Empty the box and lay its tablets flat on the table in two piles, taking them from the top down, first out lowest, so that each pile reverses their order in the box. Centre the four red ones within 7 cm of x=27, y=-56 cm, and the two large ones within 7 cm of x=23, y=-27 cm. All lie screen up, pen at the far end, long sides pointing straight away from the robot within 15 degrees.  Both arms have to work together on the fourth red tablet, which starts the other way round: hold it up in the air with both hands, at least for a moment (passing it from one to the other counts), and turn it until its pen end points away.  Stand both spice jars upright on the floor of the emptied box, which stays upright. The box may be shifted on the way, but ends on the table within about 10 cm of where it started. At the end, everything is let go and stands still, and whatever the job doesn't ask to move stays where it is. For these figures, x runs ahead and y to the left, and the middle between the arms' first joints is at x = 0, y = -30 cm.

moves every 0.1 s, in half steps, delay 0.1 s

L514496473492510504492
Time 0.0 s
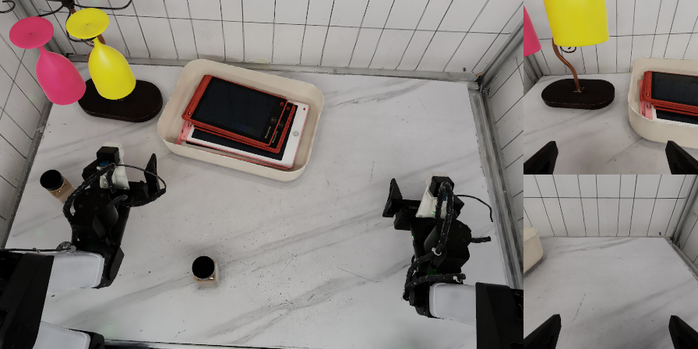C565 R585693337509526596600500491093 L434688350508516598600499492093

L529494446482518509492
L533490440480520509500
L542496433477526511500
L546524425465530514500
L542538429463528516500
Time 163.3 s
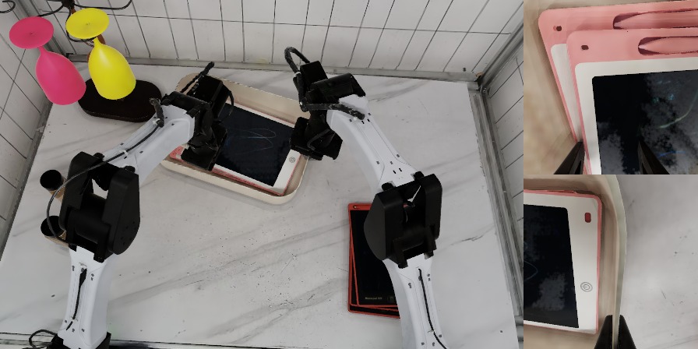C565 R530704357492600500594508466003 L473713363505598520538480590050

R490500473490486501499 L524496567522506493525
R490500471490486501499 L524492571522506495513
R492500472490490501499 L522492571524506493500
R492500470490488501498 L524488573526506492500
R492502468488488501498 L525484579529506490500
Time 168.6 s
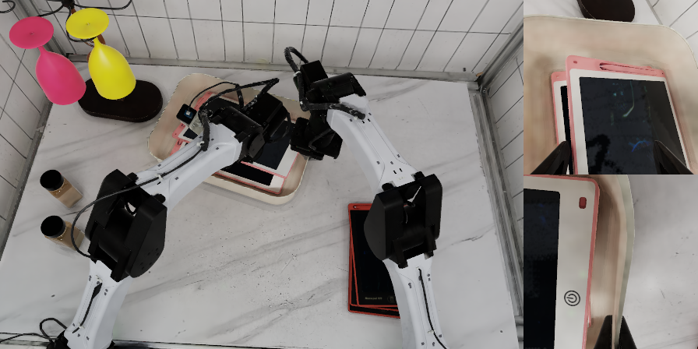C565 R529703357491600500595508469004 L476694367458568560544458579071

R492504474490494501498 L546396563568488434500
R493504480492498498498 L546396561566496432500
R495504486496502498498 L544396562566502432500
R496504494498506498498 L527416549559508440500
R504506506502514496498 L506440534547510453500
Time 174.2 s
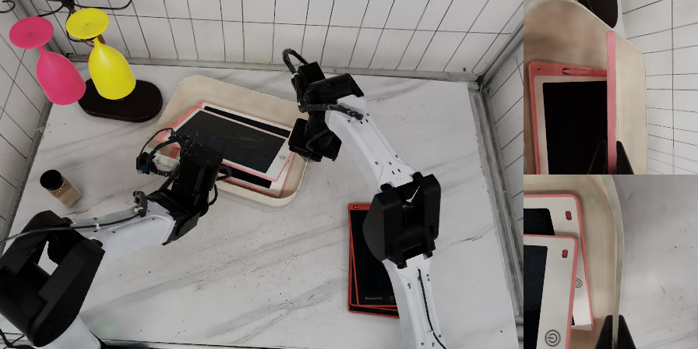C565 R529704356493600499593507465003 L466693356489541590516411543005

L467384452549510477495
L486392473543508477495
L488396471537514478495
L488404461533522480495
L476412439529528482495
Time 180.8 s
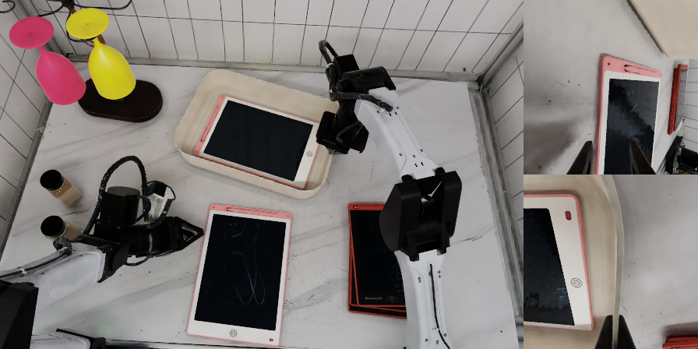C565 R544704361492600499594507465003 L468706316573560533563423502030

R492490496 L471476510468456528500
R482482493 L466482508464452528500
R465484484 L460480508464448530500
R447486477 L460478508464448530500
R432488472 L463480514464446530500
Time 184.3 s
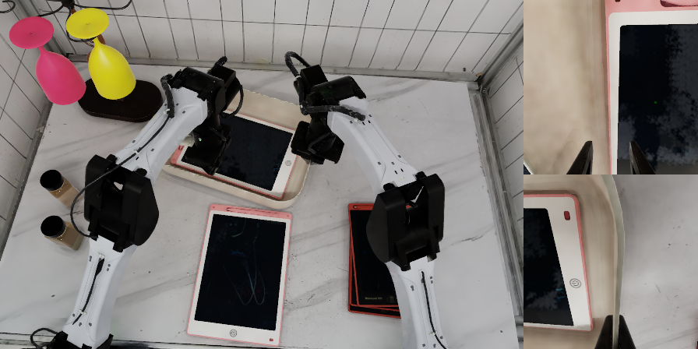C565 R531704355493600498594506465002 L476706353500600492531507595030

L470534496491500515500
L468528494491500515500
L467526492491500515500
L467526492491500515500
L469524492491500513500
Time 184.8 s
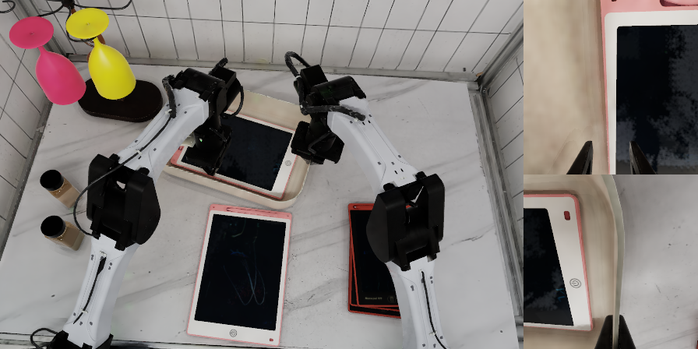C565 R531704355493600498594506465002 L474708353497599490530510595030

L476516493495502510500
L486504497498502506500
L494498498
L498498496
hold
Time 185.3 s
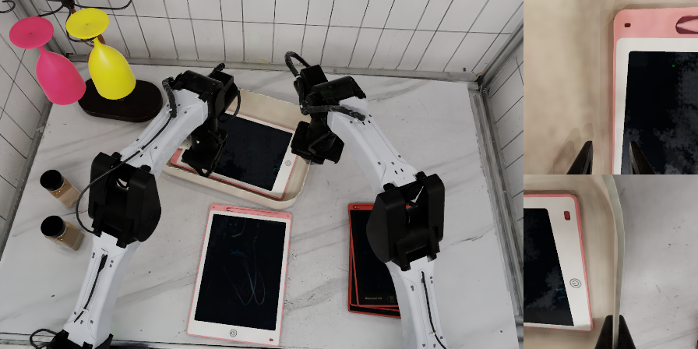C565 R531704355493600498594506465002 L472710353493599489530513595030

hold
L502496500
L504494502
L504494502
L504494502
L502494502
L502494502
L502494502
L502494502
L502494502
L502494502
L502494502
L502494502
L502494502
L502496502500500500470
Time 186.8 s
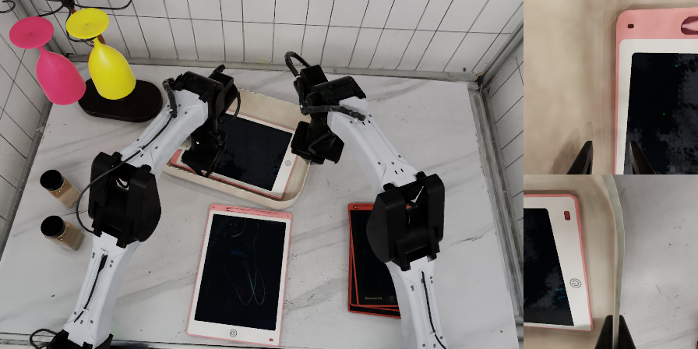C565 R531704355493600498594506465002 L472710353493599488530514594020

L502496502500500500470
L502496502500500500489
hold
L498502496
L498504496
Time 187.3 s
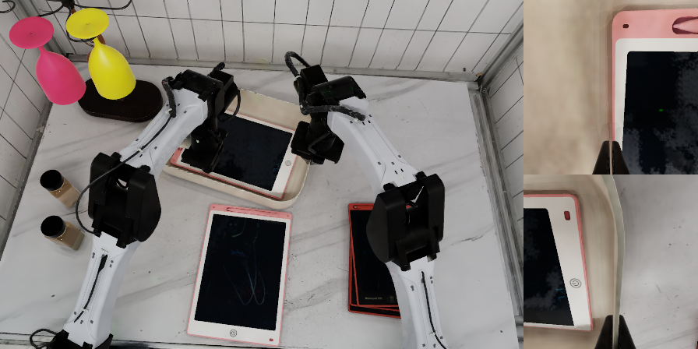C565 R531704355493600498594506465002 L472709353493599489530513594000

L495510482492500502500
L492514466488502505500
L492514466488502503500
L493508476492500502500
L500508494
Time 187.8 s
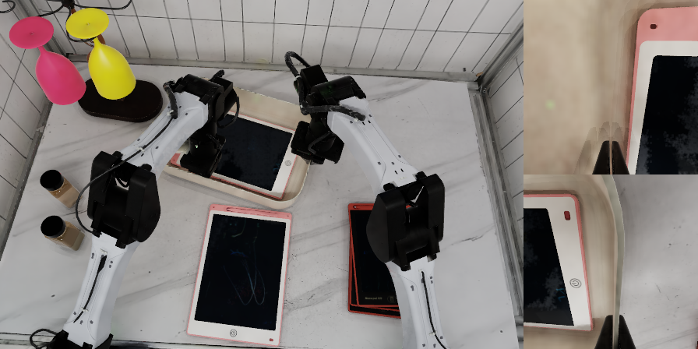C565 R531704355493600498594506465002 L470712349491598483530519593000

L502514500
L502526500
L504532504
L504536508
L507538510
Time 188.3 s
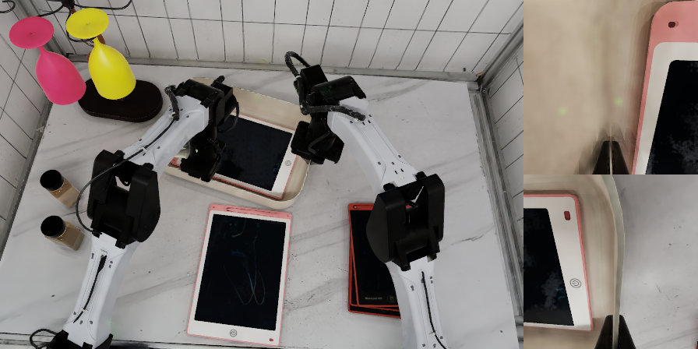C565 R531704355493600498594506465002 L470715349491598482530520593000

L505534510
L504530508
L507530518506500498500
L512528527512500495500
L514528537516500493500
L519528547522500493500
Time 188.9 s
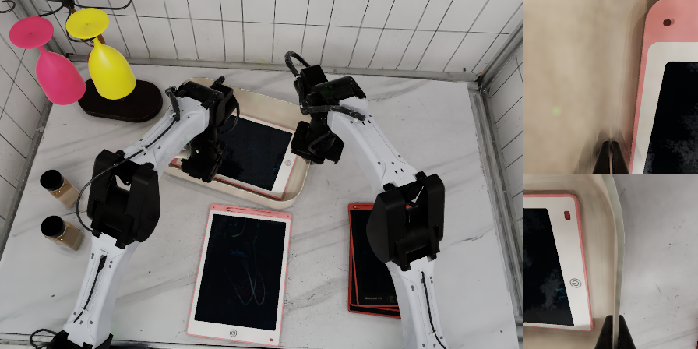C565 R531704355493600499594506465002 L471716349492598484530518594000

L521528553525500490500
L521528557527500490500
L519528553524500493500
L519528553522500493500
L517528549520500495500
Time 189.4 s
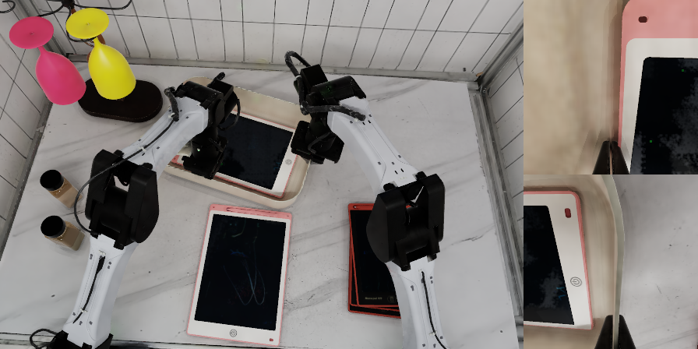C565 R530704355493600499593506465003 L472716353495599490530511595000

L517528547518500495500
L510510533516500495500
L505492518516500497500
R500500496 L500476506516500497500
R500500496 L496460496516500497500
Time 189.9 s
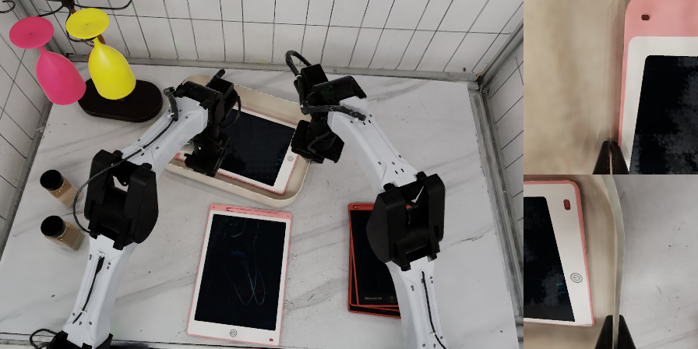C565 R531704355493600499593506465003 L473715354497600495531506595000

L497462512518502495500
L500476526518504495500
L502496534516504497500
L500510530514504499500
L500510532514504499500
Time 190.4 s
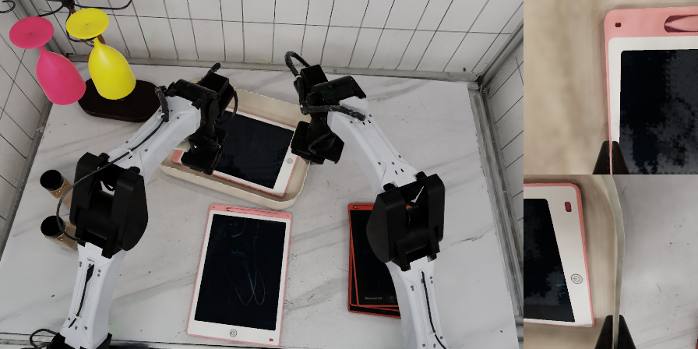C565 R530704354493600498594506466003 L473710355500600501532499595000

L498510534514504499500
L496510530512504499500
L494510526510502501500
L493510522508502502500
L495510518506502502500
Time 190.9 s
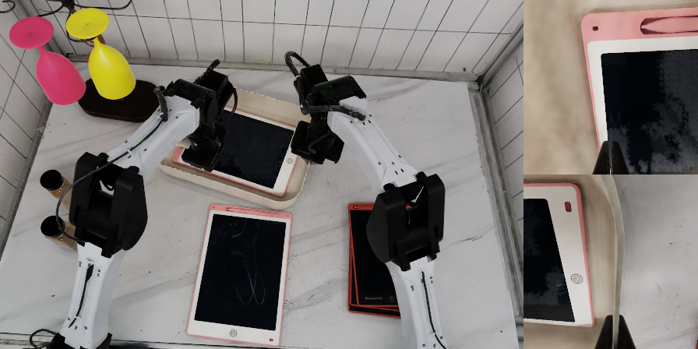C565 R530704354493600498594506466003 L473710358501600505534495594000

L495510516506500502500
L495510516506500502500
L495510516506500502500
L495510514
L496510508
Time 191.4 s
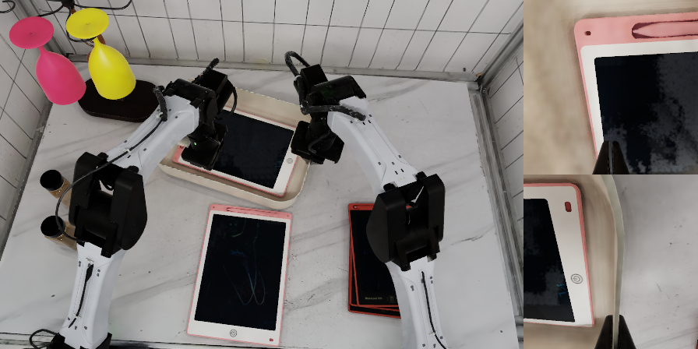C565 R530704354493600498594506466003 L473710359501600508534492594000

L498510502
L500510498
L500510496
L500510494
L500510494
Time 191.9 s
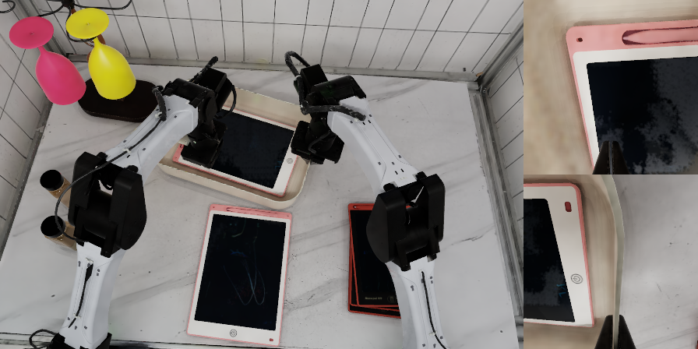C565 R530704354493600498594506465003 L473710360501600509534491593000

L500510494
L500508496
L500506496
L500504498
hold
hold
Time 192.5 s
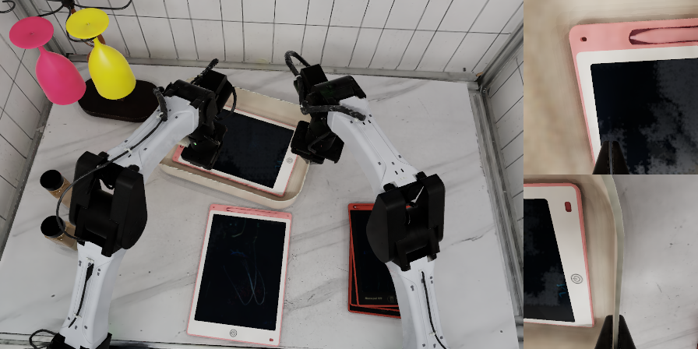C565 R530704355493600499594506465003 L473711360501600508534492594000

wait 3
L500498500500500500540
L500498500500500500540
L500498500500500500540
L500498500500500500531
L500498500500500500523
L500498500500500500508
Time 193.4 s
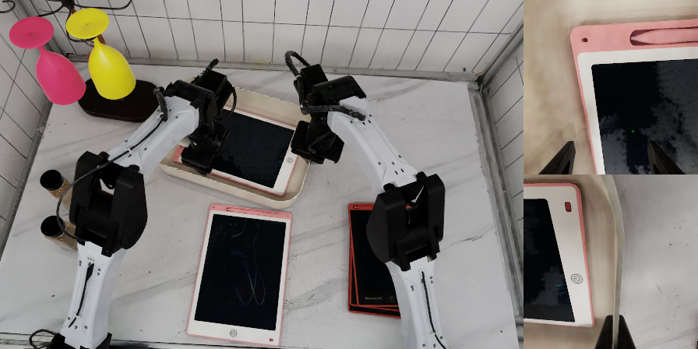C565 R530704355493600499594506465003 L473711360501600508534492594069

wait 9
L502506502
L502514502
L502522502
L502528504
L504534504
L502536502
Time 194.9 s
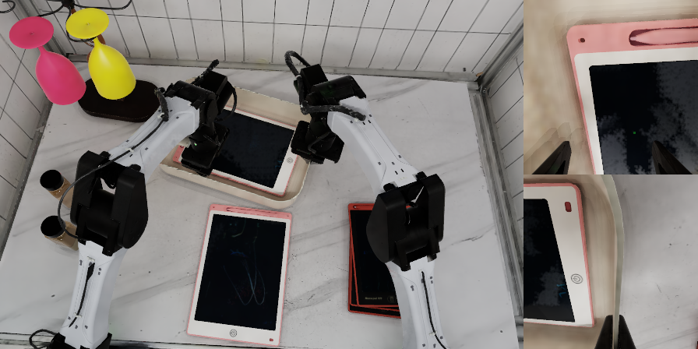C565 R530704355493600499594506465003 L473713360501600508534492594069

L502530500
L500522500
L502514504508502498500
L504512506514506495500
L509512518518508495500
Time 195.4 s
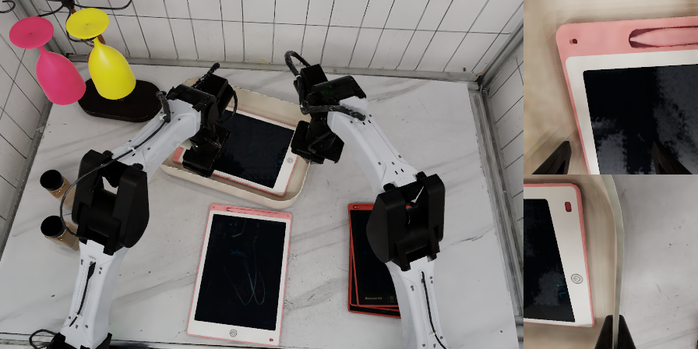C565 R530704355493600499594506465003 L473715360501599510535490593069

L514508529518508495500
L514508527514504495500
R498500496498496502499 L514506529514504495500
R498500492498494502499 L516506533514504495500
R497500490496492502499 L518504537516504495500
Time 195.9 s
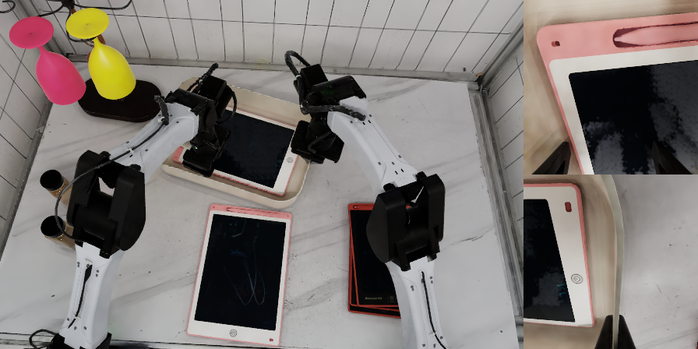C565 R530704355493600499594506465003 L474715363503599515538485591069

R497500490496492502499 L516506533514502495500
R497502486494492502499 L518504535514502495500
R495500482494490502499 L520504539516502495500
R495500480492488502499 L521504543518504495500
R492502474490486503499 L523504545520504495500
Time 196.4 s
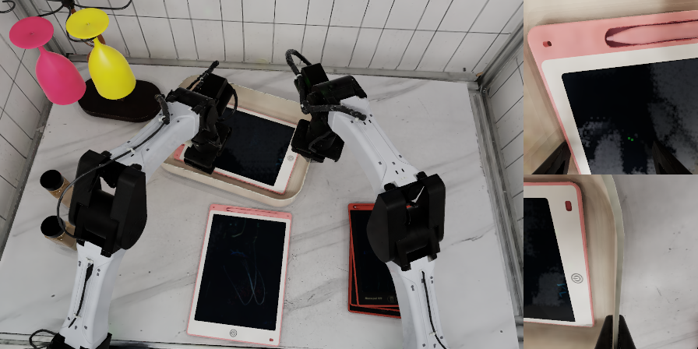C565 R531704356493600500594507465003 L474715364504599516538484591069

R492502474490486503499 L523504545520504493500
R492502474490486503499 L523504543520502493500
R490500475490486503499 L523504543520502493500
R491502477492486502499 L523504543520502493500
R491502477492486502499 L523504543520502493500
R491502477492486502499 L523504543520502493500
R493502476492486502499 L521504543520502493500
R493502476492488502499 L521502543520502493500
R493502476492488502499 L521504543520502493500
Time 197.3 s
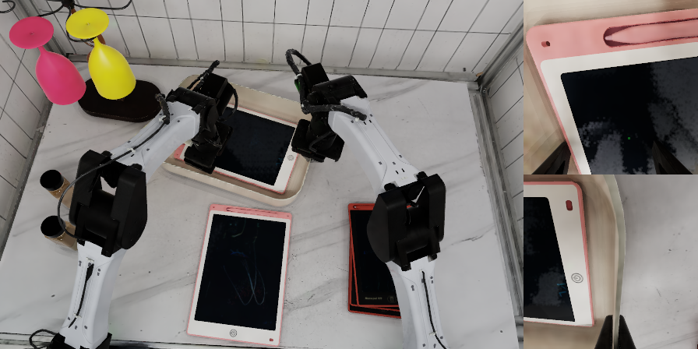C565 R531704356493600501594507466003 L474715364504599516539483590069

R493502476490488503499 L521504543520502493500
R493502478490490503499 L521504543520502493500
R493502478490490503499 L521504543520502493500
R490502473488486503499 L525494557526502492500
R488502465486480503499 L530486570529504490500
